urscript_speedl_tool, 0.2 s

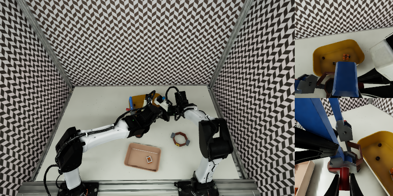R 33 738 484, -91 40 12, 20 17 96, 14. L -1 680 481, 12 46 88, 99 4 -15, 13. Camera 892, -1 77 63, 100 1 0

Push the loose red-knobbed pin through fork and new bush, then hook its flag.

speedl(in_tool([-0.012, 0.001, -0.027, 0.03, 0.00, 0.10]), a=5) # right
rq_move(255) # right
speedl(in_tool([-0.006, -0.023, 0.007, 0.01, 0.00, -0.01]), a=5) # left
rq_move(220) # left
